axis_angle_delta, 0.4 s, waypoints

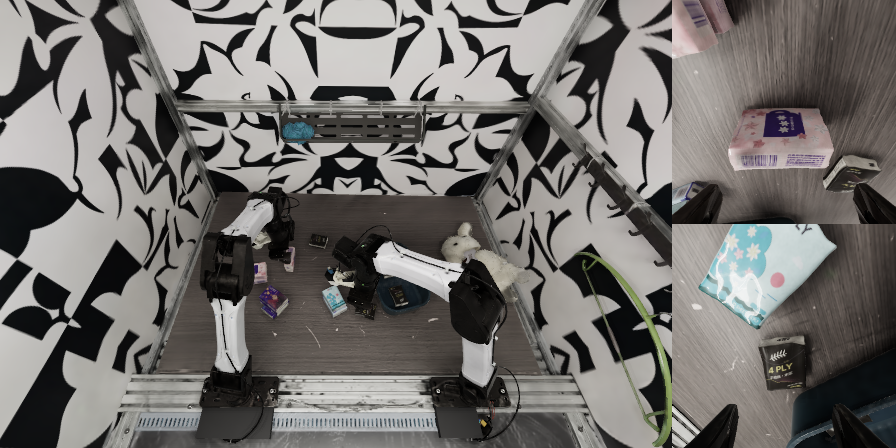R 238 -28 94, -1 -2 -100, 94 -35 -1, 62. L 414 214 81, 1 -21 -98, 100 -2 2, 86. Camera -124 64 897, 62 -1 -78, 0 -100 1

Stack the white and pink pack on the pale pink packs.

right position: 0.3 0.5 -1.3; rotation: 0.71 -0.40 0.57 2.5; gripper: 6.2
left position: -0.3 -0.2 -0.9; rotation: 0.17 0.71 -0.68 2.3; gripper: 8.7
